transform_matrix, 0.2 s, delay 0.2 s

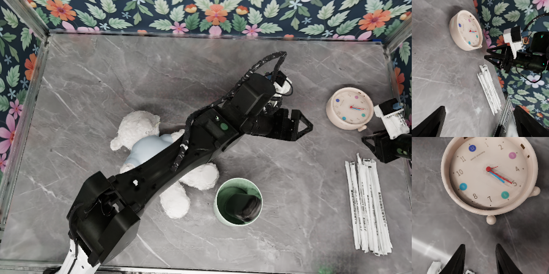R 400 -443 54, 47 23 -85, 40 -92 -3, 37. L 388 -198 158, 12 -87 -48, -36 -49 79, 84. Camera 156 0 762, 31 2 -95, 4 -100 -1
right matrix: 0.786 0.402 0.469 0.400 0.331 -0.915 0.229 -0.443 0.522 -0.025 -0.853 0.054; gripper: 0.037
left matrix: 0.926 -0.357 0.120 0.388 -0.077 -0.492 -0.867 -0.198 0.368 0.794 -0.484 0.158; gripper: 0.084

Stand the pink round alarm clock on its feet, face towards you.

right matrix: 0.784 0.394 0.479 0.408 0.329 -0.919 0.218 -0.449 0.526 -0.013 -0.850 0.055; gripper: 0.036
left matrix: 0.907 -0.402 0.123 0.392 -0.089 -0.468 -0.879 -0.198 0.411 0.787 -0.461 0.165
